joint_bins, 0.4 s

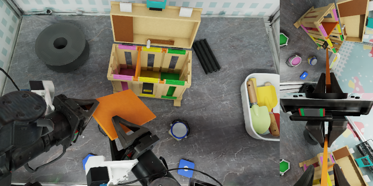R joints 76 73 49 14 33 -47, 193 61 294, 74 66 -14, 49 -39 78, 36. L joints -38 60 71 -51 1 -88, 238 115 297, 59 -48 -65, 49 -42 76, 6. Camera 122 1 729, 33 2 -94, 3 -100 -1

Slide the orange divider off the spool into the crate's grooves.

128 128 128 129 128 128 105 128 128 128 128 128 128 0
